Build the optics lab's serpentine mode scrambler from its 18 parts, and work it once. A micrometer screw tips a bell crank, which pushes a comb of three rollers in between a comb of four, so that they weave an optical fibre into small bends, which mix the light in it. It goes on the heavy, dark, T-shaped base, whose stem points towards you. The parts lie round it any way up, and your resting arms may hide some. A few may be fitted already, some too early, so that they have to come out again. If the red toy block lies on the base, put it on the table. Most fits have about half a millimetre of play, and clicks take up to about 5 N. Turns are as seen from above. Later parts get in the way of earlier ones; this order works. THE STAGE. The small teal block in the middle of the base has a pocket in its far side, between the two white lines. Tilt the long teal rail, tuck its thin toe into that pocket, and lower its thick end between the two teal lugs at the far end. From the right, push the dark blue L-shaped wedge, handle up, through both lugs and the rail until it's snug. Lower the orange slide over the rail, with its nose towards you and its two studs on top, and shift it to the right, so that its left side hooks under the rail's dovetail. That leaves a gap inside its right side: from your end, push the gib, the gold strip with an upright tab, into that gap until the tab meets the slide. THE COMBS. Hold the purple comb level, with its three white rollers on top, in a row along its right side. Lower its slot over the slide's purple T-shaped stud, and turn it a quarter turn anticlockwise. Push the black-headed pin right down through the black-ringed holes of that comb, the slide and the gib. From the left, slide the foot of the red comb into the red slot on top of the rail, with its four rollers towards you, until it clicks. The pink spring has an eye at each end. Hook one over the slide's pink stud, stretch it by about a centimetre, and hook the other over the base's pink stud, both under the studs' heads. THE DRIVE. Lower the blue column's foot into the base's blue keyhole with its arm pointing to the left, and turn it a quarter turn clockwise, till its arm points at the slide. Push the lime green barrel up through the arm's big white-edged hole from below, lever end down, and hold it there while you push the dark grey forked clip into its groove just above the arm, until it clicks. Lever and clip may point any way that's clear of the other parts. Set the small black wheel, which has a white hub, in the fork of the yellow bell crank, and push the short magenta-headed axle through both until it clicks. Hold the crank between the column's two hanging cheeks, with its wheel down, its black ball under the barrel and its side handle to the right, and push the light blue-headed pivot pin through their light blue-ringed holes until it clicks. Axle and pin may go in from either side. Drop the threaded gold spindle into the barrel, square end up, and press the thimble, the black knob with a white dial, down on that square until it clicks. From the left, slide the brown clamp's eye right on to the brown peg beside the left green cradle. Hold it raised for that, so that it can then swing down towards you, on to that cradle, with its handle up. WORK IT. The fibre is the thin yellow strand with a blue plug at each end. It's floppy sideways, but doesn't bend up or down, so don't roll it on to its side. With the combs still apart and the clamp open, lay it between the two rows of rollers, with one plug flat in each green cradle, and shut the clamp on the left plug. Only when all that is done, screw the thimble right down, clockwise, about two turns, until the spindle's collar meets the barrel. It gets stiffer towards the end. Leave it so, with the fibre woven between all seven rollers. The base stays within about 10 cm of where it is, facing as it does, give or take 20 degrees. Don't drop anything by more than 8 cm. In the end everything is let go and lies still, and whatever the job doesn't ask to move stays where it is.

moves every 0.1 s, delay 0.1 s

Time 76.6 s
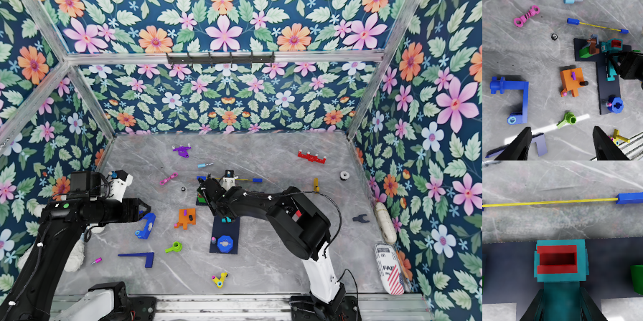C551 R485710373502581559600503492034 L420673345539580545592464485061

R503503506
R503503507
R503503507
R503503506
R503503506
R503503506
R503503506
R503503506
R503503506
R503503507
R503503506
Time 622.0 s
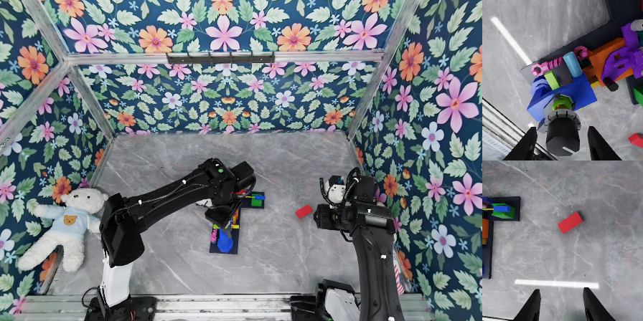C551 R557675338481587546598521500043 L483687341499600499554502584051

hold
hold
hold
L500500500500500500468
L500500500500500500468
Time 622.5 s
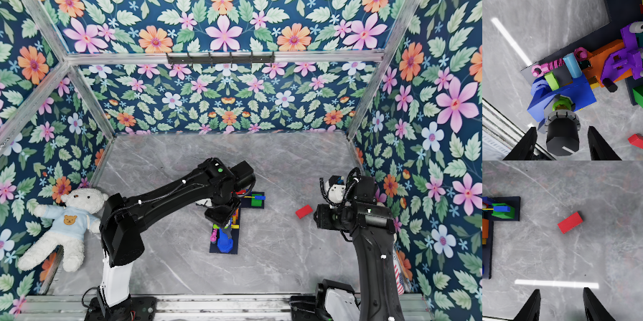C551 R557675338481587546598521500043 L483686341499600499554502584037

L500500500500500499482
L500500500500500499493
L500500500500500500493
L500500500500500500493
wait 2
L501500498
L501500495500501499490
L501500496500523499490
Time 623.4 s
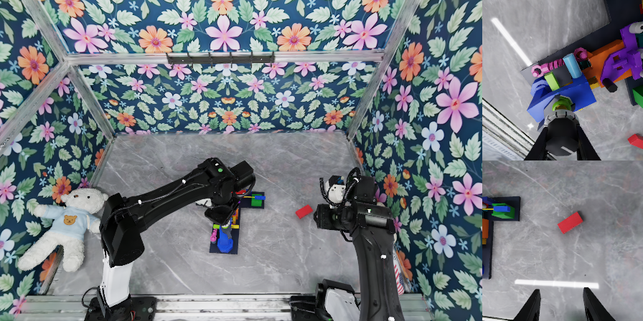C551 R557675338481587546598521500043 L483686341499600499554502584027

L501501496500546499490
L501501496500564499490
L501501496500574499490
L501501496500579499490
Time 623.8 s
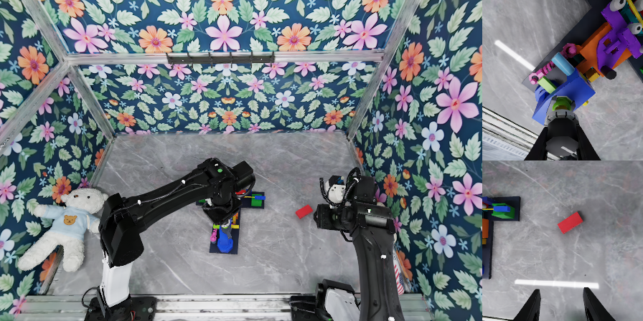C551 R557675338481587546598521500043 L483687341499600499586501550027

L501501496500581499490
L501501496500583499490
L501501496500583499490
L501501496500584499490
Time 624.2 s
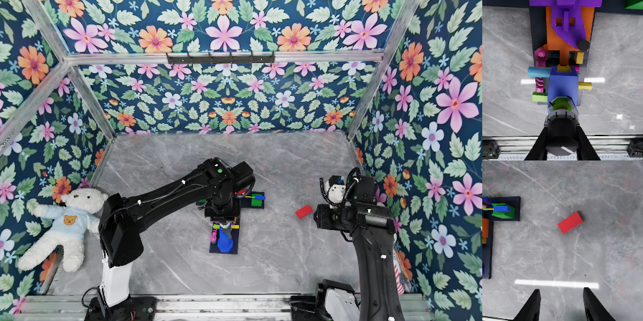C551 R557675338481587546598521500043 L484687341499600499597500476027

L501501496500584500490
L501501497500584500490
L501501497499584500490
L501501497500584500490
